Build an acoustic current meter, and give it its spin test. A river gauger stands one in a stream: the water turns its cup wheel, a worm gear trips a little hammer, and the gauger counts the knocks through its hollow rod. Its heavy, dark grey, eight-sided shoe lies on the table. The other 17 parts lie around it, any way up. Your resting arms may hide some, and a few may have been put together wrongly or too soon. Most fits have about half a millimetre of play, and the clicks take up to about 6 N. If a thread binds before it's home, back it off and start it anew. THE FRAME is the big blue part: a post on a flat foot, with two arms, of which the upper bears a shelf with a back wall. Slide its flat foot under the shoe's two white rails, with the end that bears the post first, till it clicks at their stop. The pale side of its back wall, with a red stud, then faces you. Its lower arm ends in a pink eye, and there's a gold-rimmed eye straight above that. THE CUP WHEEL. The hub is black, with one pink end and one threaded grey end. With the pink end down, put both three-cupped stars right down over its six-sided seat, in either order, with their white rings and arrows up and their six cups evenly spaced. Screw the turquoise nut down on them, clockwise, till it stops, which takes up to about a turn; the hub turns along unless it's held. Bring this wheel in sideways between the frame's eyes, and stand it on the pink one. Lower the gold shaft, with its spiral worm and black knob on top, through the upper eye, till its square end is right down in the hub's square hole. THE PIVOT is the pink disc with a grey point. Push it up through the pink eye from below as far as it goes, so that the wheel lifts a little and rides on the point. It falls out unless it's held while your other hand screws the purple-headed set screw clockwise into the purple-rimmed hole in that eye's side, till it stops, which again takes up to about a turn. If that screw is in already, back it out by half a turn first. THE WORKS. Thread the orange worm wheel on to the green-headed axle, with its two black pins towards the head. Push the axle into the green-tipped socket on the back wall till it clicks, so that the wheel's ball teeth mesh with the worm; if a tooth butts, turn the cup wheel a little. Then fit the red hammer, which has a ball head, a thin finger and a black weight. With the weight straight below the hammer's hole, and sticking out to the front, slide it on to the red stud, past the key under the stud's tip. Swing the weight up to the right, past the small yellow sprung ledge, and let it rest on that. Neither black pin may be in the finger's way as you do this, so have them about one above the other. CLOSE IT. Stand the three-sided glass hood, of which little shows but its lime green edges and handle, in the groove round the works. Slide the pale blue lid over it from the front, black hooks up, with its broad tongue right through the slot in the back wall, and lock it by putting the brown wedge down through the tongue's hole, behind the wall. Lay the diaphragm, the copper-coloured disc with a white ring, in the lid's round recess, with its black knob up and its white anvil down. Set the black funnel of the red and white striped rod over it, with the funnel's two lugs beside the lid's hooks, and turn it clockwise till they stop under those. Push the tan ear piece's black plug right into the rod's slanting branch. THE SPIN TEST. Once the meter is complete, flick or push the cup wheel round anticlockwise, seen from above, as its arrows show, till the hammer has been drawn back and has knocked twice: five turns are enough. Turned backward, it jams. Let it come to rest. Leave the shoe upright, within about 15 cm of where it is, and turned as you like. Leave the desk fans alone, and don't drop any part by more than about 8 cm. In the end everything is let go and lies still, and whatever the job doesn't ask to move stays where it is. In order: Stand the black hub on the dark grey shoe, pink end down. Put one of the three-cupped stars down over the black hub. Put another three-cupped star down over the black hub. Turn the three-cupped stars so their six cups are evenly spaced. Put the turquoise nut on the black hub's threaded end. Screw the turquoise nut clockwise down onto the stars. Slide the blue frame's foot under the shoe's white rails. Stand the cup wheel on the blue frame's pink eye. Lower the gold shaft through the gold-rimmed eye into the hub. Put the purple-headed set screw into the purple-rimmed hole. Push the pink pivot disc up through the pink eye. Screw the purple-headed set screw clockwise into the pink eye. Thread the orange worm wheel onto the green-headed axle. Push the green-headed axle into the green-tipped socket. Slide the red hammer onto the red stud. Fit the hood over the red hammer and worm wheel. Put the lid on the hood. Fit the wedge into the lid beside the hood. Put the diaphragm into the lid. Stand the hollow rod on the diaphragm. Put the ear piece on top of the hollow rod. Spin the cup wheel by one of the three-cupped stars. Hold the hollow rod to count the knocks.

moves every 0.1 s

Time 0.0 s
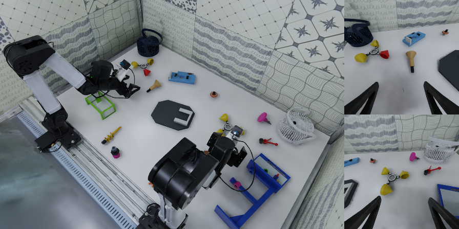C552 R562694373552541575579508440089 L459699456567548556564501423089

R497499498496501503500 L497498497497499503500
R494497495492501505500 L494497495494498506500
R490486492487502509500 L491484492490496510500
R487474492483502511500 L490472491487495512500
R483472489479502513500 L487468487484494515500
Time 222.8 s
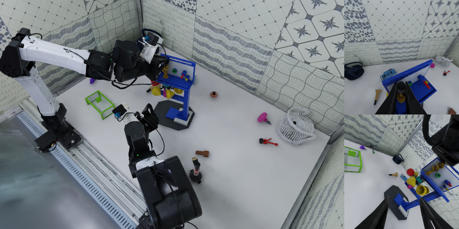C552 R477667390501511599574433506056 L500638423573523565566500425014

R509498517495500474500 L500497500
R509499518495499474500 L500497500
R508498518494498474500 L500497500
R506498518494497474500 L499497500
R506497518494496474500 L499497500
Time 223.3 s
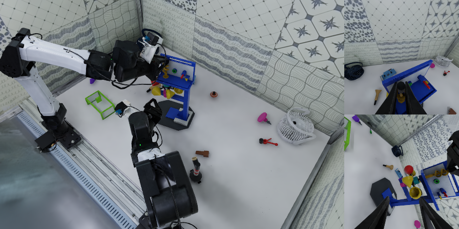C552 R483669395507517598549414512056 L500638423573523565566500425014

R506498518495496474500 L500498500
R506498518495496475500 L500498500
R504496519497496481500 L499498500
R501493518499497487500 L500498500
R499492517501497492500 L500498500
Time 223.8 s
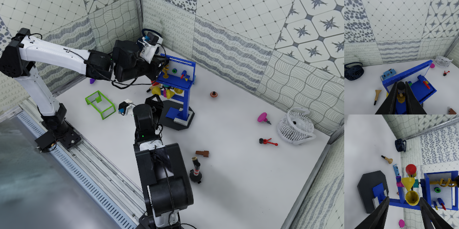C552 R487671401510522597526405519056 L500638423573523565566500425014

R498491515502498495500
R499490513502498497500
R498489513503499499500
R498489513503499500500
R497491513503499501500
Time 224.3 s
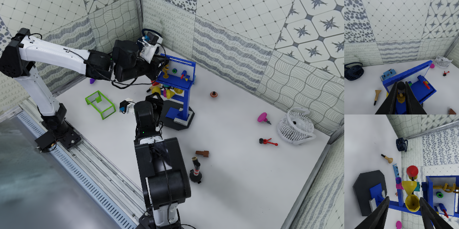C552 R487672404510523597522405521056 L500638423573523565566499425014

R498490511503499501500
R498488509504499501500
R497486507504499501500
R497486507504499501500
R497486507504499501500
R497486507504499501500
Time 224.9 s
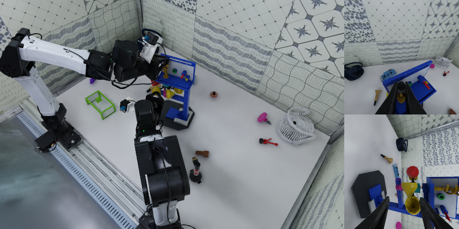C552 R487672406510523597522405520056 L500638423573523565566499425014

R497489505504499501500
R498494503
R499498501
hold
hold
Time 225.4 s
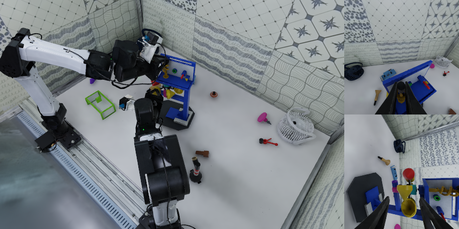C552 R487670407509520598523404518056 L500638423573523565566499425014

hold
hold
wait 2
R500501503
R500501506499499501500
R500502512
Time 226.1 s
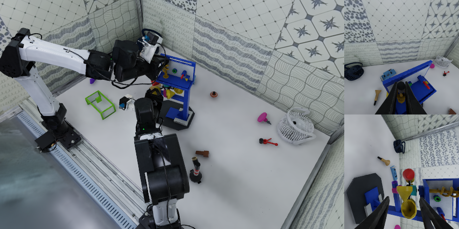C552 R487670408509520598523404518056 L500638423573523565566499425014

R501502515499499502500
R500503513
R500503510
R500503509499499502500
R500503509
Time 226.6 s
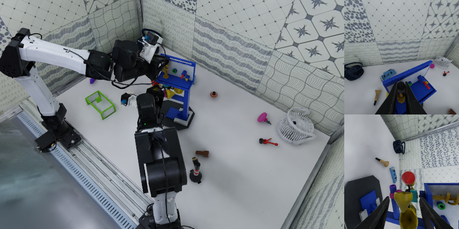C552 R487670413508520598523405518056 L500638423573523565566499425014

R501503509
R500503509
R500502506
R500501505
R500501503
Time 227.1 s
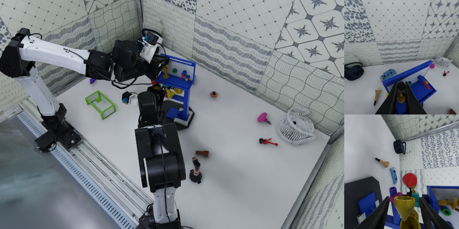C552 R487672415507521597524405519056 L500638423573523565566499425014

R500500503
R500500502
hold
hold
hold
hold
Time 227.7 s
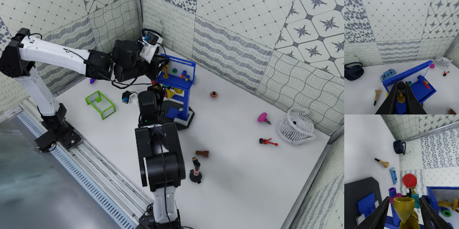C552 R487671416507521598524405519056 L500638423573523565566499425014

hold
hold
hold
R500501500500500500495
R500501500500500500495
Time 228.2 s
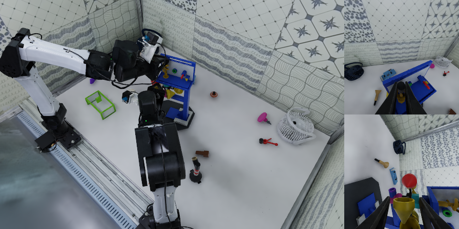C552 R487671416507521597525405519053 L500638423573523565566499425014

R500501500500500499494
R500500500500500500494
R500499500500500500494
R500499500500500500494
R500499500500500500494
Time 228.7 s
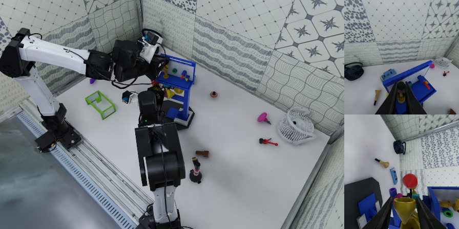C552 R487672416507521597525405519042 L500638423573523565566499425014

R500499500500500500494
R500500500500500500494
R500500500500500500494
R500500500500500500494
R500500500500500500495
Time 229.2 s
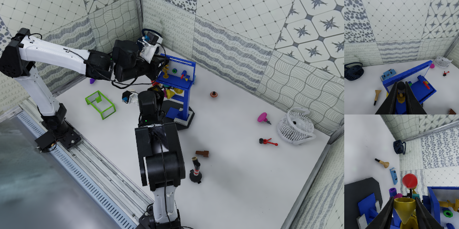C552 R487672416507521597525405519038 L500638423573523565566499425014

R500500500500500500495
R500500500500500500507
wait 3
R498500498
R495500497
R495500497
R497500497
R496500497
R496500497
R496500497
R496500497
R497500498
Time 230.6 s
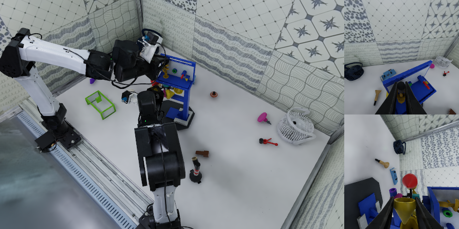C552 R487672416507521597525405519038 L500638423573523565566499425014

R498500498
R499500498
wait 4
L500500500500501499490
L501499499
L500500500500502498490
L499501501500502498490
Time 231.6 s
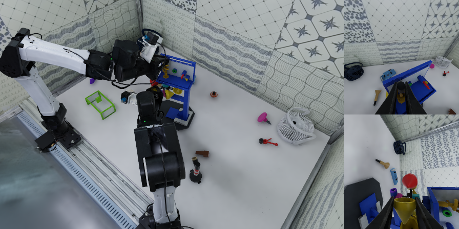C552 R486672415507521597525405519038 L500637423573522564566499425014

L499503501500502498490
L499506501500502498490
L499509500
L499511500
L499511499
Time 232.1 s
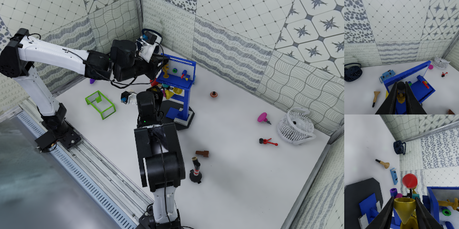C552 R486672415507521597525405519038 L499637423575521563565497424014

L500510499
L500510499
L500510499
L500510500
L500509499
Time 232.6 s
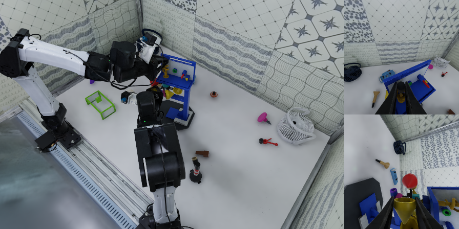C552 R486672415507521597525405519038 L499638423575520563565497424014

L500506500
L500504500
L500504500
L500504500
L500503500
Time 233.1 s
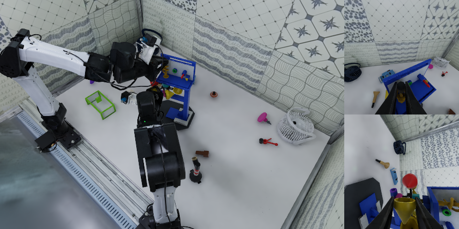C552 R486672415507521597525405519038 L499639423575520563565497424014

L500503500
L500503500
L500503500
L500503500
L500503500
L500503500
L500503500
L500502500
L500502500
L500502500
R500500500500500499522 L500502500
R500500500500500499522 L500502500
R500500500500500500513
hold
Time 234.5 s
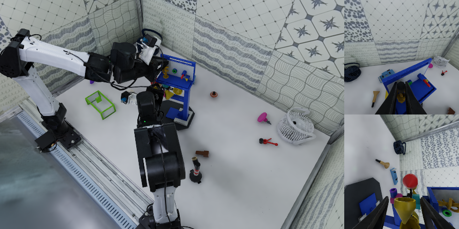C552 R486672415507521597525405519059 L499640423575521562564498423014

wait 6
R500501498 L501500500
R499501496499500499500 L501501500
R499500490 L501504500
R499498486 L502506500
R498496484 L502507500
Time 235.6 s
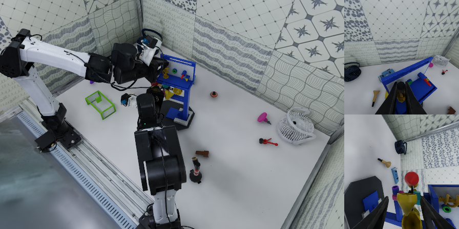C552 R486672412507522597525405520059 L499641423575522562564499423014

R498496485 L502506500500500500490
R499497487 L501503500
R499498489 L501501500
R499499491 L501501500
R499498492
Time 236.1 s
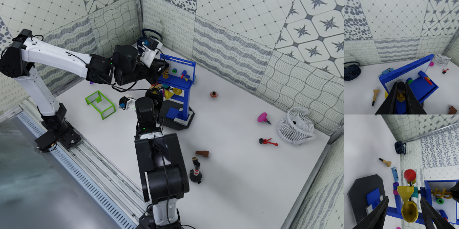C552 R486671408506522597524405520059 L500643423575523562564499423014

R499497492 L501501500
R499496491 L500501500
R499497494
R499500496
R500502498
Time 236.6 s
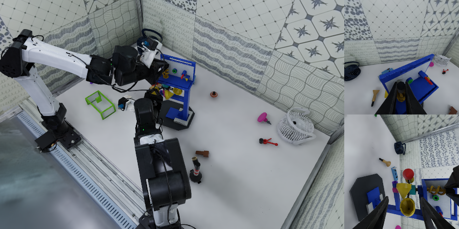C552 R486669405506521598524405519059 L500643423575522562564498423014

R500502498
R500502499
hold
hold
hold
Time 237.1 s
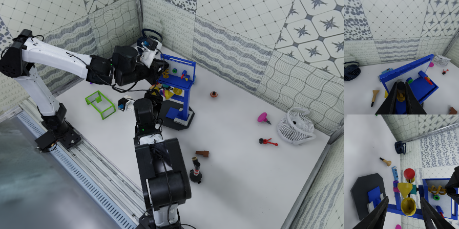C552 R486669405507522597524405520059 L500643423575522562564498423014

hold
hold
hold
L500500499500500500514
L500500500500500500512
L500500500500500500510
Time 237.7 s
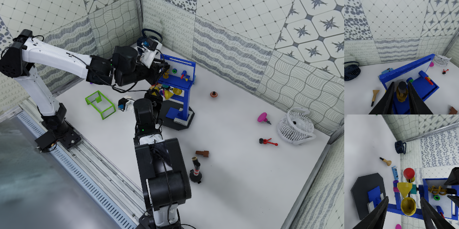C552 R486670405507522597524405520059 L499643423575522562564498423025

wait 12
L497499497500500501500
L493499494500499501500
L485498490500498502500
L477498486500498503500
L464494489500497503500
L453493495499496504500
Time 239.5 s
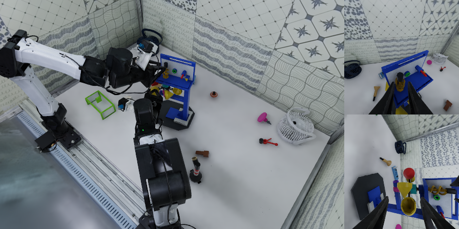C552 R486670405507522597524405520059 L494642419575523562563499423025

L459495500499495504500
L459498507499495506500
L459503513498495508500
L454506517498495510500
L451502519498495509500
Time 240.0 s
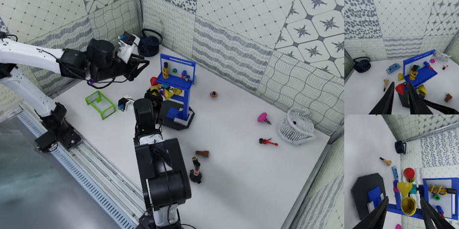C552 R486670405507522597524405520059 L479636422572526565567498426025

L451500518498496509500
L452502515497497510500
L466507509498498509500
L466506509498498510500
L464503510498498510500
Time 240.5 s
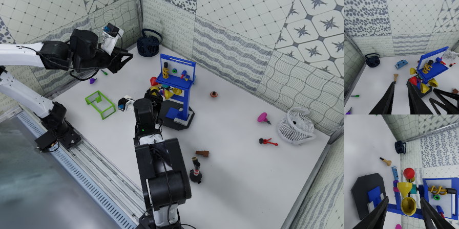C552 R486670405507522597524405520059 L465635427567532567570502429025

L456498514498497509500
L452492514498497507500
L451492513498498508500
L453495512498499509500
L455496513498499510500
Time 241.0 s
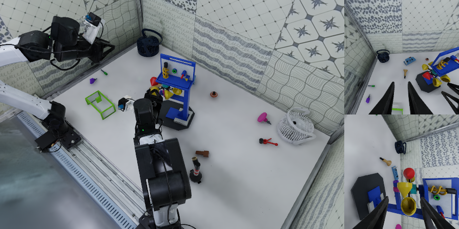C552 R486670405507522597524405520059 L447630435560537571575503434025

L456496512498499509500
L460496511498500508500
L475504517498501506500
L490512525499501504500
L502515519499503503500
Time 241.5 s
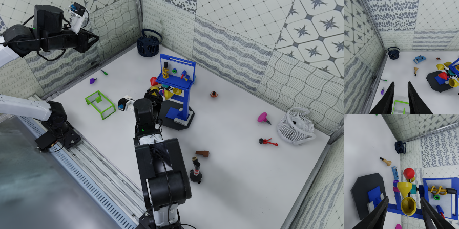C552 R486670405507522597524405520059 L433629445551541576581505442025

L512523518499504502500
L515525519499505501500
L513528526500502500500
L510518520
L509516519502502499500
